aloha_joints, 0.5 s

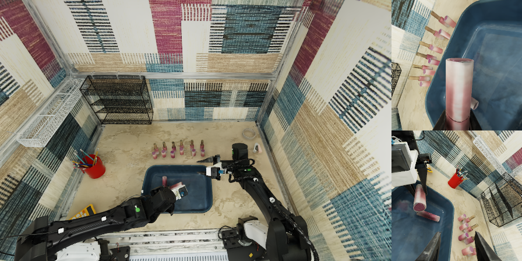R joints 4 63 40 -8 -71 -71, 251 -131 241, 22 96 -17, 78 -6 62, 43. L joints -71 76 49 -23 -34 22, 204 17 150, 69 -31 -65, -72 -31 -62, 24. Camera -116 -48 911, 65 -10 -75, -14 -99 2
[-1.236, 1.329, 0.855, -0.403, -0.594, 0.378, 0.26, 0.064, 1.100, 0.692, -0.147, -1.246, -1.237, 0.46]

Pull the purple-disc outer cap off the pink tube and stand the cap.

[-1.411, 1.017, 0.602, -0.138, -0.879, 0.587, 0.00, 0.293, 1.084, 0.562, 0.410, -1.314, -0.885, 0.47]
